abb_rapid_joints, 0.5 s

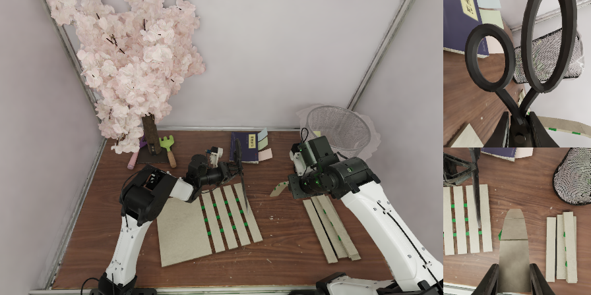R joints 22 72 81 -73 6 10, 261 -213 253, 45 8 -89, 20 -98 1, 32. L joints -30 129 68 51 38 -66, 439 -59 92, 37 -92 -15, -22 -24 95, 22. Camera -148 24 888, 66 -1 -75, 0 -100 2
T_ROB_R: MoveAbsJ [22.1,71.7,81.1,-72.6,6.1,10.0], vmax, fine, tool0;
T_ROB_R: g_MoveTo 32.2;
T_ROB_L: MoveAbsJ [-29.8,129.4,67.9,50.8,38.1,-65.8], vmax, fine, tool0;
T_ROB_L: g_MoveTo 22.4;

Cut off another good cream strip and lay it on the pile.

T_ROB_R: MoveAbsJ [3.8,72.6,85.0,-76.9,-3.5,-9.4], vmax, fine, tool0;
T_ROB_R: g_MoveTo 0.0;
T_ROB_L: MoveAbsJ [-28.1,127.0,65.8,52.0,33.3,-67.2], vmax, fine, tool0;
T_ROB_L: g_MoveTo 0.0;
